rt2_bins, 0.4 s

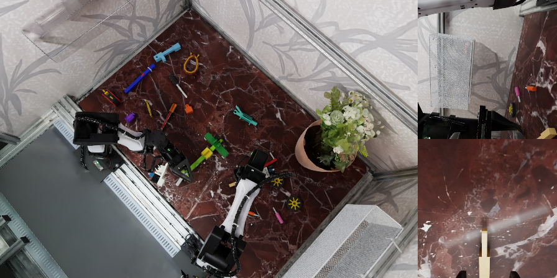R 324 -200 63, 1 0 -100, -42 -91 0, 30. L 180 -50 148, -10 -100 -1, -13 2 -99, 37. Camera 179 -152 1166, 15 15 -98, 71 -70 0

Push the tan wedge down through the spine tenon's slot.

0 129 129 113 128 128 128 176 128 128 128 128 128 128 151
